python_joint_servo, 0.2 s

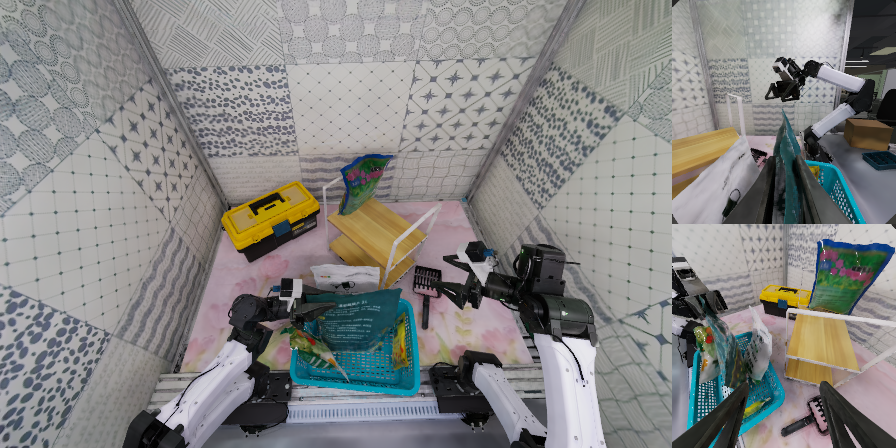R joints -10 43 65 -65 -56 -39, 183 -191 345, 54 75 -39, 81 -58 2, 73. L joints -25 42 16 48 61 -17, 139 81 305, 4 -98 19, -100 -5 0, 23. Camera -107 66 894, 63 -1 -78, -3 -100 -1
right.servo_j([-0.168, 0.749, 1.143, -1.135, -0.978, -0.676])
right.gripper.move(0.073)
left.servo_j([-0.430, 0.742, 0.279, 0.836, 1.068, -0.299])
left.gripper.move(0.023)

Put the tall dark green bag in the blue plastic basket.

right.gripper.move(0.074)
left.servo_j([-0.424, 0.753, 0.244, 0.853, 1.043, -0.267])
left.gripper.move(0.000)
